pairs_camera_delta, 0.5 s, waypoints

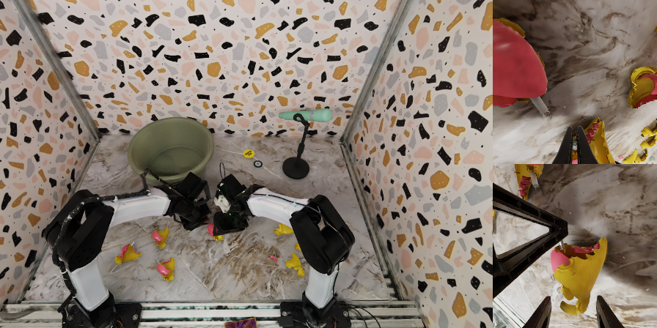R -85 228 885, -47 60 65, 81 0 58, 43. L -142 203 930, 35 47 81, 81 -58 -1, 3. Camera 876, 3 -65 -76

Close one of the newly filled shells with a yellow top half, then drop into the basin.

R: position x=+1 y=-10 z=-6 rotation rx=+0.2 ry=-0.6 rz=+0.9 grip=+1 | L: position x=+0 y=+0 z=+0 grip=-3
